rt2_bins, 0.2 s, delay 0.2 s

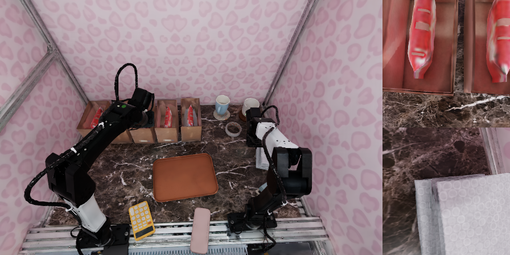R 314 -419 120, 17 -47 -87, -34 -85 40, 0. L 413 124 235, 56 -1 -83, -3 -100 -1, 30. Camera -137 -26 881, 61 -7 -79, -10 -100 1

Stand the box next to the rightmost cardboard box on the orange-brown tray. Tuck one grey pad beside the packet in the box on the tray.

0 128 128 128 128 128 128 255 137 121 132 124 122 128 173
